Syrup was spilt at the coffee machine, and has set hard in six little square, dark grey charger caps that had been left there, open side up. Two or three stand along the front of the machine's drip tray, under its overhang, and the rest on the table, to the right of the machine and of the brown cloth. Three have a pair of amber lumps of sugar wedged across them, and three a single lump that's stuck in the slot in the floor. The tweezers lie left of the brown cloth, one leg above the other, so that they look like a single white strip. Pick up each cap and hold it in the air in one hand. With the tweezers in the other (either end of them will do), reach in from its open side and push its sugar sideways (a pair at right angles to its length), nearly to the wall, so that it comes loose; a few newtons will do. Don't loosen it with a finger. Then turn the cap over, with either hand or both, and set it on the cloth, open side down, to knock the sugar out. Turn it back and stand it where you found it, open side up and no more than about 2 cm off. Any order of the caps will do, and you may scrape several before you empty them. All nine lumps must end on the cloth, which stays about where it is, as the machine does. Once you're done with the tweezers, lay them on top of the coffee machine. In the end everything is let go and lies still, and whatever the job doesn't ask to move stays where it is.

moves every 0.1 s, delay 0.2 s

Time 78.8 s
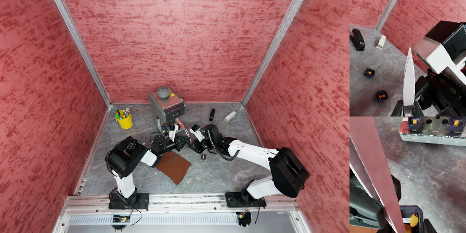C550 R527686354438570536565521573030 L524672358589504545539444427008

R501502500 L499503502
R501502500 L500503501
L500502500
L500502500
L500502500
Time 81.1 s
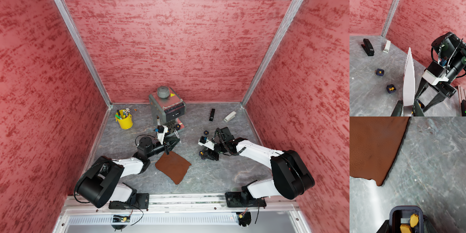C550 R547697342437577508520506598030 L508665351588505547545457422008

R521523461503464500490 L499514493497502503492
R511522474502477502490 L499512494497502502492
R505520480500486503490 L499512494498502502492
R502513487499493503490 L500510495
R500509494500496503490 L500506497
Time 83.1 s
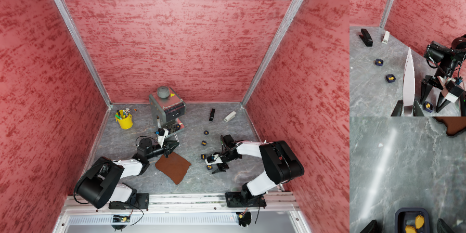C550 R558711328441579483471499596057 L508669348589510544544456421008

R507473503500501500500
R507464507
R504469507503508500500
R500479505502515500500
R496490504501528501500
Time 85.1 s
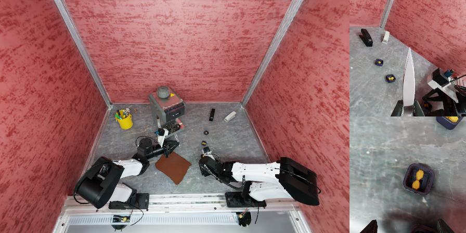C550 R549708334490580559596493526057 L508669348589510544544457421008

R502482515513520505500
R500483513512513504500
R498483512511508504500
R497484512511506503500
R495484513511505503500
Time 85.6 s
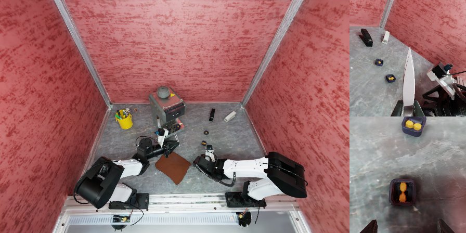C550 R550707337504577563600496499057 L508669348589510544544457421008

R495484513511504503500
R495485512509503503500
R497489509507502502500
R497491507505502502500
R498494504503501501500
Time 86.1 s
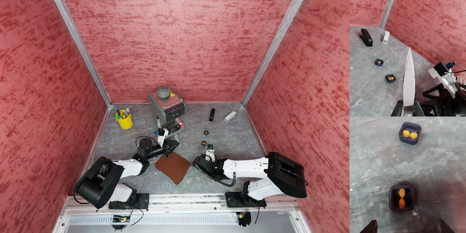C550 R550705339506574567600497495057 L508669348589510544544457421008

R498496502
hold
hold
hold
R493504505501498502500
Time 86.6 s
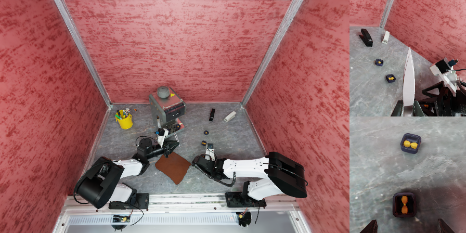C550 R549703340506571570600498493057 L508669348589510544544457421008

R487508511502497504500
R489515513501497503500
R495522512
R505524507498499498500
R511525502496500496500
R510521498495500496500
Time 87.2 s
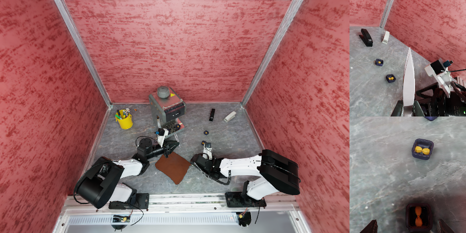C550 R546705344503569573600502494057 L508669348589510544544457421008

R508516497496499497500
R506512496496499498500
R506511495496498498500
R507511495496499497500
R507511495496499497500
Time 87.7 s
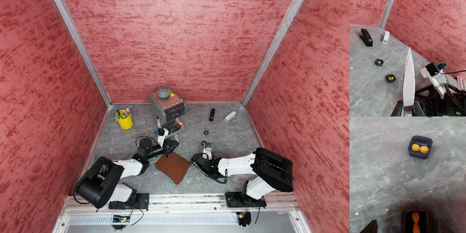C550 R546708345504569572600501493057 L508669348589510544544457421008

R506510496496499497500
R505508497497499498500
R502505498
R500502499
hold
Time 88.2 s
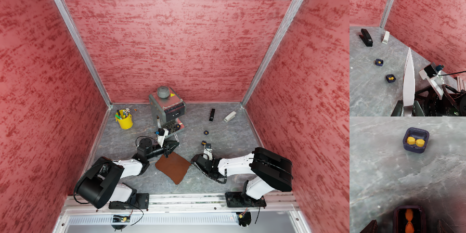C550 R548711344505571570600499494057 L508669348589510544544457421008

hold
hold
R499499500500500500464
R499499500500500500464
R499499500500500500480
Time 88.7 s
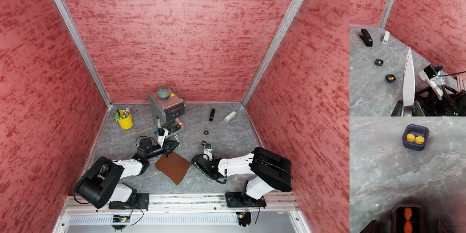C550 R548711344505571570600498494049 L508669348589510544544457421008

R500499500500500500492
R500499500500500500492
R499499500500500500492
R499491500
R500483500
R495469502501496502490
R490458504501491504490
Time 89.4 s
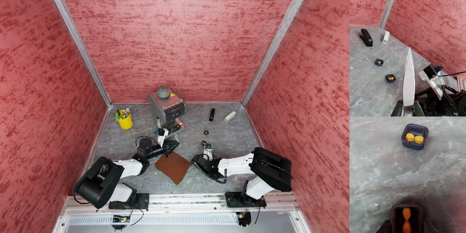C550 R549711344506572570600498494030 L508669348589510544544457421008

R480460506501480506490
R473468508501471507490
R463475508501461508490
R455477509501453510490
R450476508502449512490 L503500492501502504492
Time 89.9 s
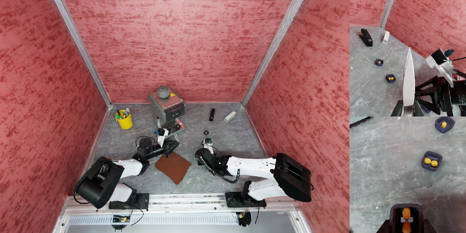C550 R544698346489571570599505511030 L508669348589510544544457421008

R447472506504448514490 L505501484502504507492
R448470503505452514490 L511503483503505511492
R450469502506457514490 L517510485503506513492
R459472501506466512490 L517516498501503512492
R469476500505474511490 L514514509501501508492
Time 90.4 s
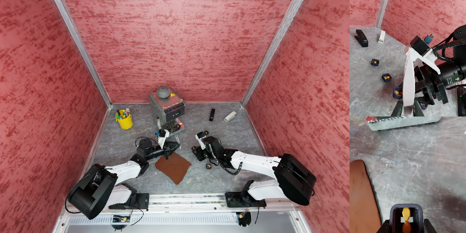C550 R534694350454570554584515553030 L508667344590511542542460419008

R478481499505483508490 L509509512501499505492
R484483500504489507490 L506504509501499503492
R488485501504493505490 L505497505503500501492
R490486503504496505490 L505495504503500501492
R491486504504497505490 L505496504
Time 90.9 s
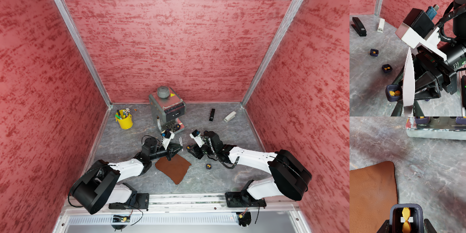C550 R525690349435566538564520574030 L512673344590521538544463418008

R492487504503497505490 L505496504
R493488503503498504490 L504497503
R495491503502499503490 L502500502
R498496502 L500503501
L500502500
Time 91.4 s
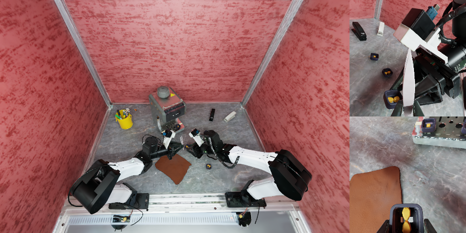C550 R523688350432562538561521576030 L513671345590520539544465417008

hold
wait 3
L502497503
L503494506
L507494511
L509496514
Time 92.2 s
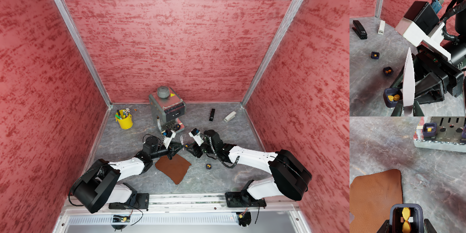C550 R523687350431561538561521577030 L514672345590521539544465417008

L511502516
L512505516
L512508513
L511507510
L509507505502500498492
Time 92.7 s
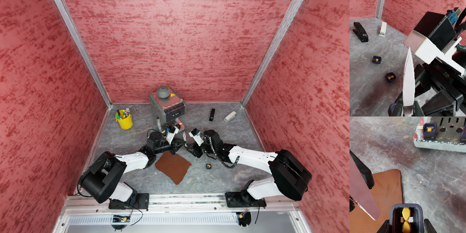C550 R523687350431561538561521577030 L518672351590522539544464418008

L507507503503500497492
L505507501503500497492
L504507500503499497492
L501507498502499497492
L499510497
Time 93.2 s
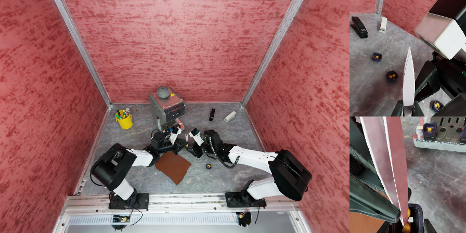C550 R523687350431561538561521577030 L521677353590523538544464418008

L497511497
L497511497
L497508497
L496506496
L496506496
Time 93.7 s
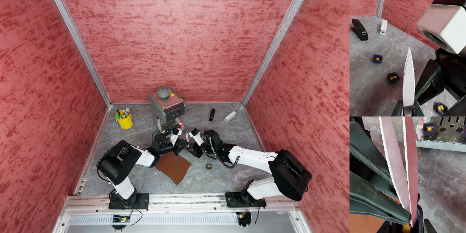C550 R523687350431562538561521576030 L522679354590520539544466417008

L496506496
L496506496
L497506497
L498506498
L498506498
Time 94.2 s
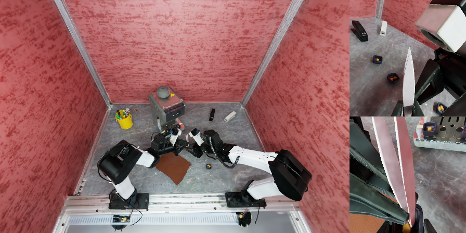C550 R523687350431562538561521577030 L522679354590519540544467417008

L498506498
L499506498
L499506498
L499505499
L499505499
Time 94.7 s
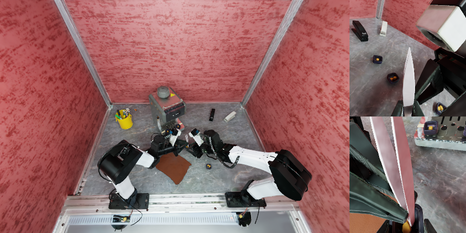C550 R523687349431562537560522577030 L521679353590519540544466417008

L499505499
L500505499
L500505499
L500504499
R500498501 L500504499
R500498501 L499504499
R500498501 L499503499
R500498501 L499503499
R500498501 L500503499
R500498501 L500503499
R500498501 L500502499
R500498501
R501498503 L500501500
R502498504501501500490 L500500500
R505498506501502500490 L500499500
R507498509501503500490 L500498500
R509497511502504501490 L501497500
R508496512502504501490 L501495500
R507495511502504501490 L501495501
R506495510502503501490 L501495501
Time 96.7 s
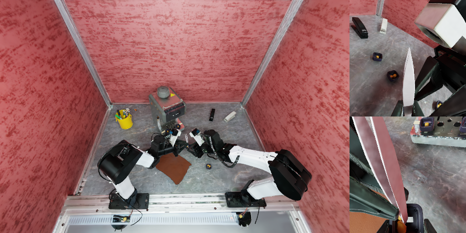C550 R524688350432563538562522575030 L521680353590520539544465417008

R506496510502503501490 L501495501
R506495509502503501490 L501495501
R505496509502503501490 L500496501
R505496509502503501490 L500496501
R506496509503503501490 L500496501
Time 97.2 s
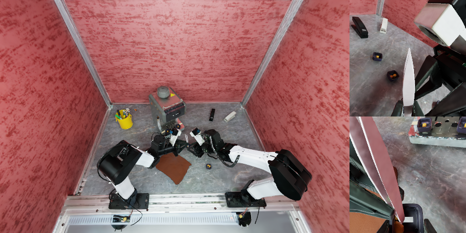C550 R525688351432563538562522575030 L521680353590521539544464418008

R506496509503503501490 L501496501
R505496509502503501490 L500497500
R505498507502503500490 L500498499
R505499506502503499490 L500499498
R505499505502503499490 L500501497
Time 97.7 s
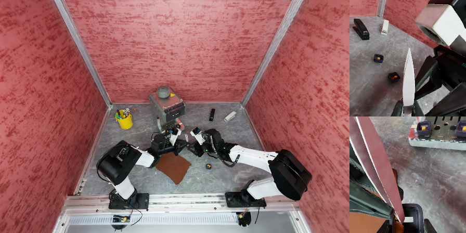C550 R525687352431562538562523575030 L521679354589520540545465418008

R504500505501503499490 L500501497
R504500505501503499490 L500502497
R504500504 L500502497
R504500504 L500502497
R504500504 L500502497
R504500504 L500502497
R504500504 L500502497
R504500504 L500502497
R504500504 L500502497
R504500504 L500502497
R504500504 L500502497
R504500504 L500502497
R504500504 L506501503
R504500503 L511501509498501499492
R504501503 L511495511497501496492
R501502500 L508490510495500493492
R498502495 L502483507493499490492
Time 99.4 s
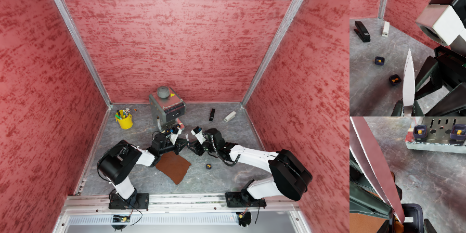C550 R526686354432561541564522574030 L522678356589519541545466418008

R497502494 L499475508493499486492
R497503494 L500476506495500487492
R497504494 L501477504499501489492
R498506494497498499490 L503479503501501491492
R498507494497498499490 L504480502503502492492
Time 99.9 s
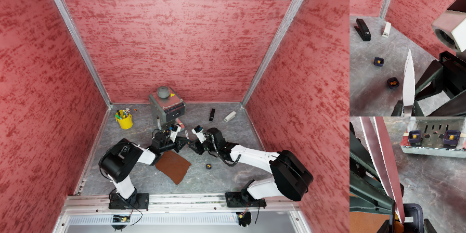C550 R526685355433560544565520573030 L522677358589518541545455423008

R499507494497498499490 L504480502504502493492
R499507494497498499490 L504480502505502493492
R499507494497498499490 L504480502506502494492
R499506494497498499490 L505480502506502494492
R499506494497498499490 L504482502506501495492
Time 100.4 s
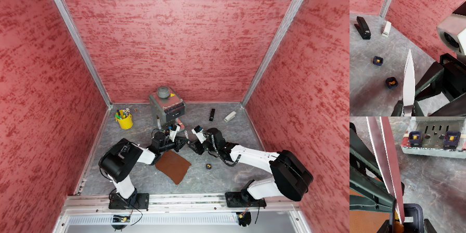C550 R526685355433560544565520573030 L522677358589518541544451425008

R498505494497497500490 L503485504506500496492
R496504493497496501490 L501489507505498498492
R495503493498496501490 L500494507503497499492
R496502494498497501490 L499498505501497500492
R496501495498497501490 L498502504
